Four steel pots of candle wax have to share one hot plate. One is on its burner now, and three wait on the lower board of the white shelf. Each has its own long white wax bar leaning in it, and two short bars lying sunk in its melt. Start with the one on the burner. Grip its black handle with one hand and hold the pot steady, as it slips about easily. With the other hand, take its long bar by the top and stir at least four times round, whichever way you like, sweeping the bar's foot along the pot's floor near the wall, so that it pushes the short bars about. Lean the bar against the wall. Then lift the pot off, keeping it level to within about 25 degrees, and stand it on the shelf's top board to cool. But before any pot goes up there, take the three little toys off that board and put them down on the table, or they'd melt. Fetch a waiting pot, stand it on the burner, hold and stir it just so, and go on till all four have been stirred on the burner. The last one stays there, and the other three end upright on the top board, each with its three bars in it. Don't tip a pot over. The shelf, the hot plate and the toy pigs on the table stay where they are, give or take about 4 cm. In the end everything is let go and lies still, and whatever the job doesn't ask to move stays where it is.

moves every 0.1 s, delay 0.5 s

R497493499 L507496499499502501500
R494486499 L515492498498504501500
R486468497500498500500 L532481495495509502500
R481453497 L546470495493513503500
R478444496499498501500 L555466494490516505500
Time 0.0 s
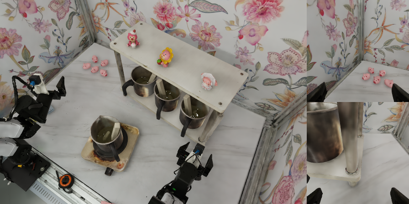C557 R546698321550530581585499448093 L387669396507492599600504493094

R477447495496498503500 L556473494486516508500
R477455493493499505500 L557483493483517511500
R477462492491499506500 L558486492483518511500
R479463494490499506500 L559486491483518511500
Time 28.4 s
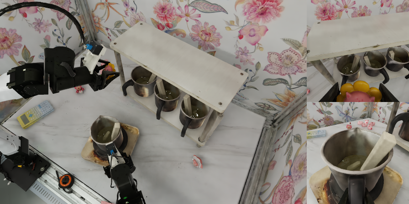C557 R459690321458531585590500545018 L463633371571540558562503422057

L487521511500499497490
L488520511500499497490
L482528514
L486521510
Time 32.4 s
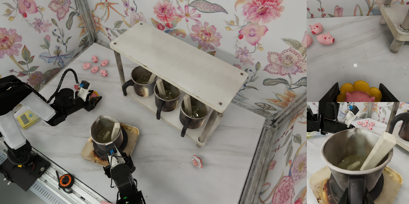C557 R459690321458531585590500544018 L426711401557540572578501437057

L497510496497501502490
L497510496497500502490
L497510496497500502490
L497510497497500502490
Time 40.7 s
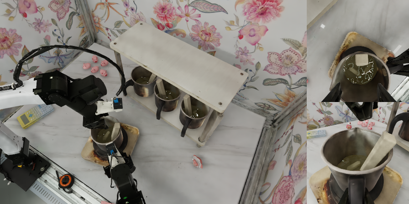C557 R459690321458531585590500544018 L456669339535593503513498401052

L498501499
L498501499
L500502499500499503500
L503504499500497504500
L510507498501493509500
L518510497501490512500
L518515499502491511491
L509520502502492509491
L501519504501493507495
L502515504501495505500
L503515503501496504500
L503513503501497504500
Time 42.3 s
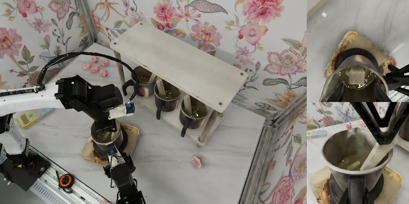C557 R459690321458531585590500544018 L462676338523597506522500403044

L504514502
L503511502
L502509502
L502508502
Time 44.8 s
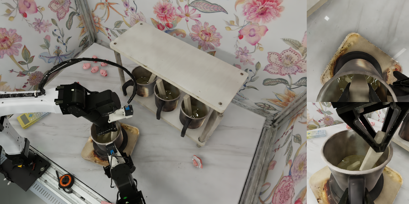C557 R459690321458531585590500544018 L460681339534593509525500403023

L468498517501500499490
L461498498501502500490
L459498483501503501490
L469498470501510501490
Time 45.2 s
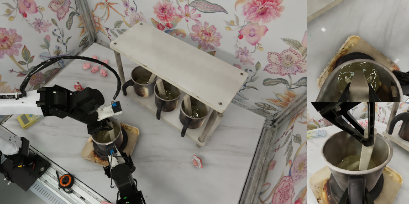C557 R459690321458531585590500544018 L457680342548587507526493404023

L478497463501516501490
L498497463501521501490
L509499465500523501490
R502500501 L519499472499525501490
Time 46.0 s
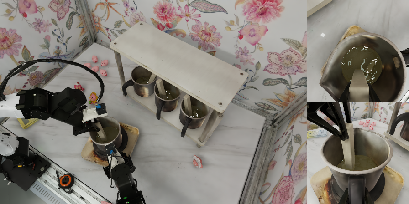C557 R459690320456531585589500546018 L446681337551586504514497401023

R502500501 L512498525499528499490
L493498527499527499490
L481498527499527499490
L467498516500521499490
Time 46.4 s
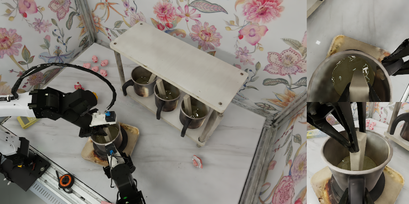C557 R459690320456531585589500546018 L457681334550586492491496401023

L459497509502514500490
L456497493502509500490
L453497482502506501490
L465497470501504502490
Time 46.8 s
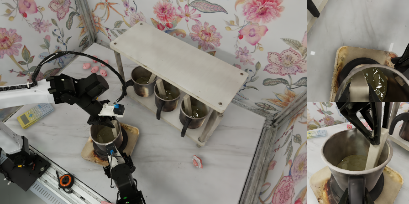C557 R459690321457531585589500545018 L460681343548585478469493405023

L478497463500503502490
L497497463
L509497463
L521497476
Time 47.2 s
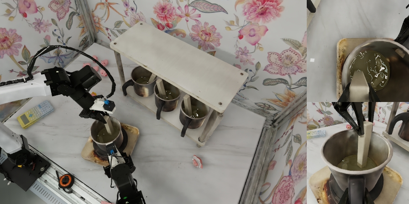C557 R459690321458531585590500544018 L450680345548584475460495408023

L527498485497497500490
L532497498495490500490
L535498507496483501490
L526498522497477501490
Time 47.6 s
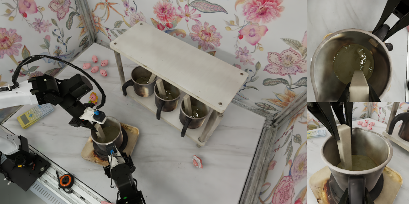C557 R459690321458531585590500544018 L447681335545586475456497410023

L518498533498474501490
L503498539499472500490
L493498542500471499490
L477498535501471500490
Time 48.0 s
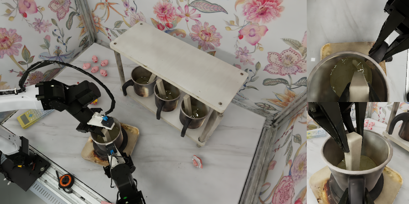C557 R459690321458531585590500544018 L456681332546586477463495407023

L464498525502471501490
L468498515502479502490
L471498504501480503490
L476497496500482502490
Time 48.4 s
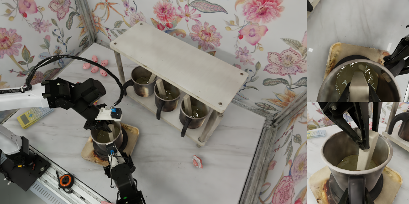C557 R459690321458531585590500544018 L458681340550585485486491401023

L475497490500482502490
L479497490500486502490
L488497491500490501490
L495497493500494501490
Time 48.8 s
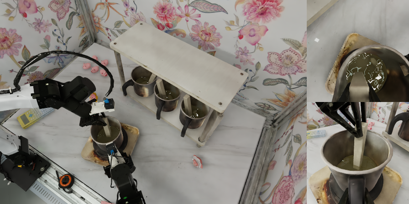C557 R459690321458531585590500544018 L451680345551586497508492401023

L497497492500496501490
L497497491
L498497490
L499497488
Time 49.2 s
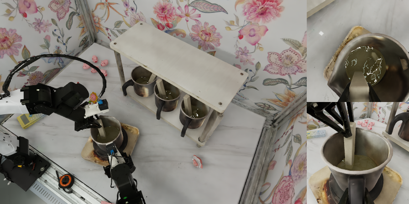C557 R459690321458531585590500544018 L446680342550586505521493403023

L500497487
L499497489
L499497492
L498497495
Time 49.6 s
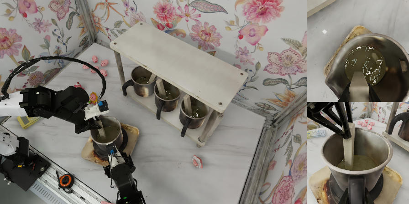C557 R459690321458531585590500544018 L446681341549587509525496403023

L498497496
L498497496
L498497495
L498497496
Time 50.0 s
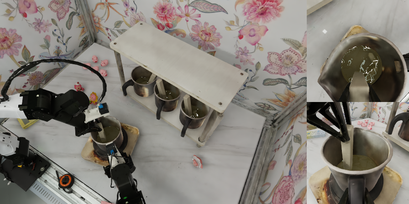C557 R459690321458531585590500544018 L447681339549587509525496403023

L498497496
L498497496
L498497496
L499497497
L500497499
L501497500
L501497501
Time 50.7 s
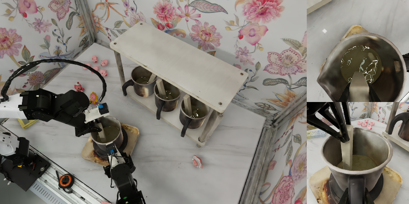C557 R459690321458531585590500544018 L447681338549587508526495404023

L502497502
L502497502
L502497502
L502497502
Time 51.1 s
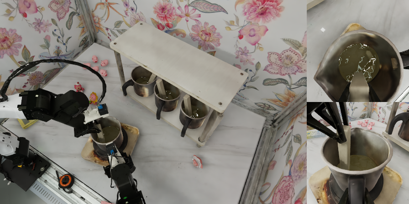C557 R459690321458531585590500544018 L446681337548588507525493403023

L502497502
L502497502
L506497491502499494490
L510498480503499490490
L521499481503497490490
L531502488501495493490
L539504503499494496490
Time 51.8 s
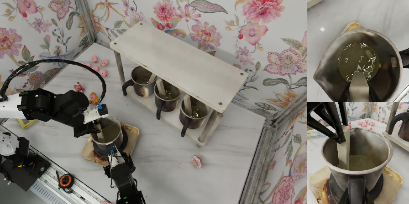C557 R459690321458531585590500544018 L446681337548588506525493403023

L543502516499494497490
L536498528498495495490
L527498536498497495490
L507499536499497495490
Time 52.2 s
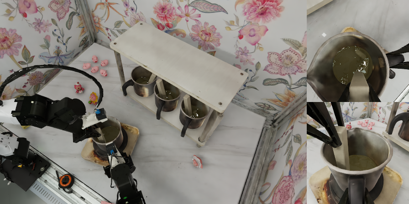C557 R459690321458531585590500544018 L448679332553584510524496403023

L490499533500499497490
L476500519501500498490
L466500508
L466500490501509498490
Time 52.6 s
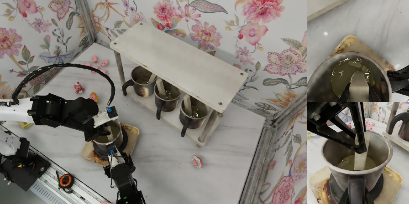C557 R459690321458531585590500544018 L457680338552584511530494405023

L470502478501517499490
L483506467501522500490
L495509461501525501490
L512510464501526501490
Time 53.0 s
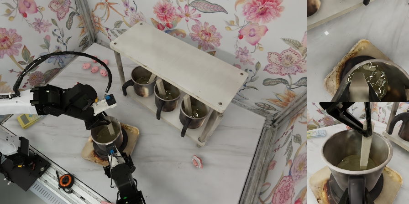C557 R459690321458531585590500544018 L451679346554583514534493406023

L523510468501527500490
L532509484501526500490
L540504494501526498490
L542499507501528496490
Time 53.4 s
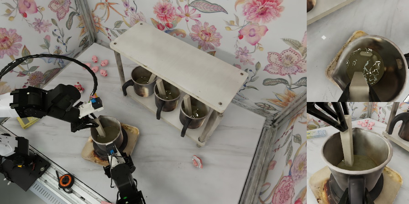C557 R459690321458531585590500544018 L444677339557582506519493402023

L538500518501528496490
L521500529500528496490
L505499531500529496490
L488498527500523495490
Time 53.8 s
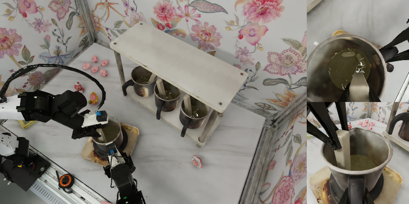C557 R459690321458531585590500544018 L451680332555583491494493400023

L476500520500517496490
L467502507502511497490
L461503501504507498490
L463503486504504499490
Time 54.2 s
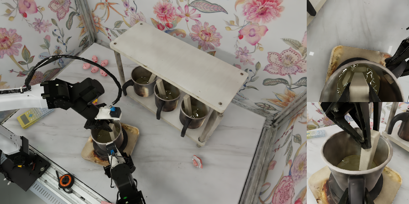C557 R459690321458531586590500544018 L459680341552583479473493404023

L469502474503503499490
L488505465
L503508463
L521509472
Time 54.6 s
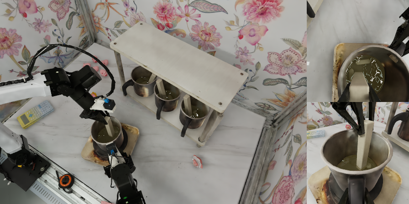C557 R459690321458531586590500544018 L451679345552580471461491408023

L529510483499497502490
L535510498499496502490
L540509509499496502490
L537504523499497500490
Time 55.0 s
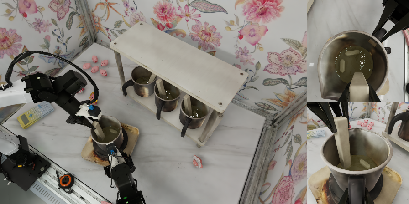C557 R459690321458531586590500544018 L445677335552580471457496410023

L531501532
L513501538
L500500541501500497490
L485498531501502496490
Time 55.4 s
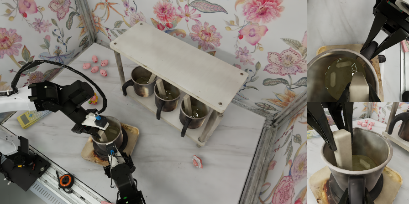C557 R459690321458531585590500544018 L453680330550581470457493410023

L474499519500504497490
L466501504501496499490
L460502496502487500490
L469502481503481500490
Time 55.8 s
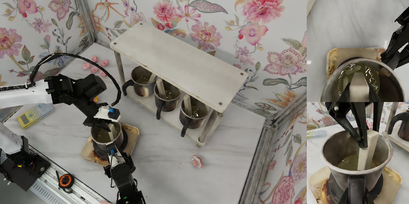C557 R459690321458531586590500544018 L458680341550582473462493408023

L482501472501476500490
L505503470500473500490
L517508475498470502490
L528511488497467504490
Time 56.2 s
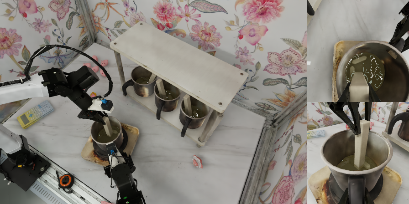C557 R459690321458531586590500544018 L448680344552581473465492407023

L533513497496465504490
R502500501 L535513512496464504490
L537507521497466501490
L524500530498474499490
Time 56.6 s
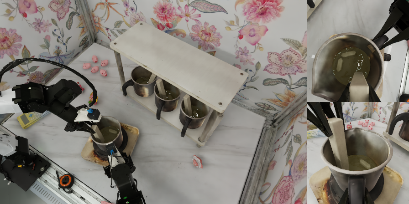C557 R459690321457531585589500545018 L446677332558580486482496402023

L511500534500483498490
L502499530501491498490
L505500523501494504490
L511501512500498510490
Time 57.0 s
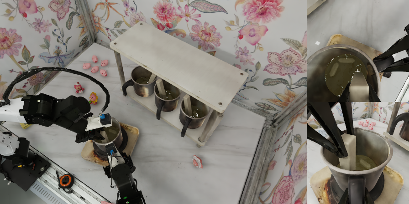C557 R459690321457531585589500545018 L454680330555584500511493401023

L516503507500500515490
L512508505500500517490
L507510504500500517490
L503509504500500514490
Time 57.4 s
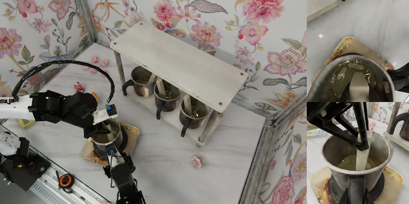C557 R459690321457531585589500545018 L455680338554584507525492403023

L502509503501500514490
L502510502500501515490
L503511502500501516490
L500512502501500513490
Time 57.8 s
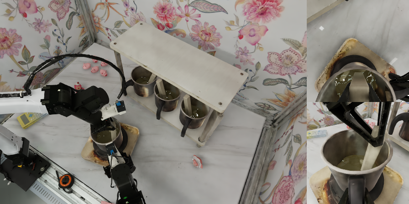C557 R459690321457531585589500545018 L461679339542591505526493404023

L496513502501500510490
L496512502502500507490
L497510503502500505490
L500509503502500504490
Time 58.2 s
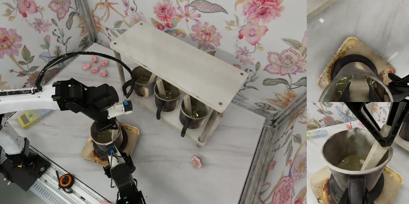C557 R459690321458531585590500544018 L464679340532595503526494404023

L500509503502500503490
L500508503501500503490
L500505502
L500502501
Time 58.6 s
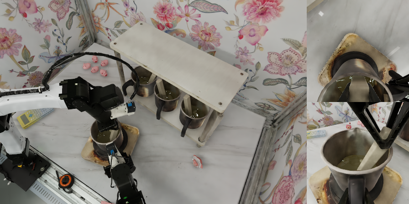C557 R459690321458531585590500544018 L463679339527596503526495404023

hold
hold
hold
hold
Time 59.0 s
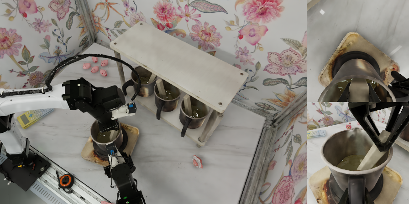C557 R459690321458531585590500544018 L463682340524597504527497404023

L500500500500500500516
L500500500500500500516
L500500500500500500515
hold
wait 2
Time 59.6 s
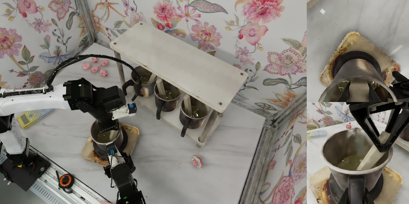C557 R459690321458531585590500544018 L463682340524597504526498404023

L497494500501500497500
L495488499502500494500
L489474497504500488500
L484460496505500482500
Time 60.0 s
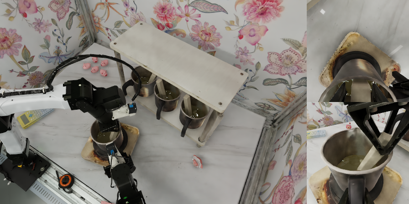C557 R459690321458531585590500544018 L463681340524597504526498404038

L487458496505500481500
L492462497505500482500
L496474498504500486500
L490487503503499490500
L484492508503497491500
L474490514504496490505
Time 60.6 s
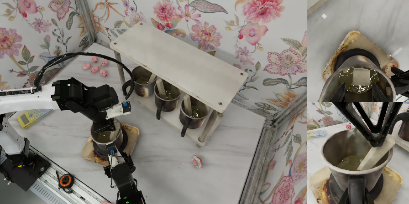C557 R459690321458531585590500544018 L458673339534594507526498403038

L467487520505494488505
L464485524506494486500
R500496500 L463486524506494486505
R500492500502500500490 L465487523506495486500
